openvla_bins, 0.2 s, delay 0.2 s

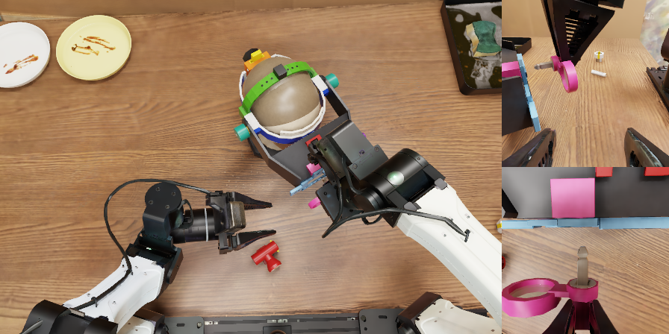R 152 51 746, -9 13 99, 86 -49 14, 11. L 27 92 745, 99 -8 12, 12 94 -33, 45. Camera 888, -3 -33 -94

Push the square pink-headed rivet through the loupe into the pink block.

126 127 129 131 127 130 0 128 128 128 127 129 129 124
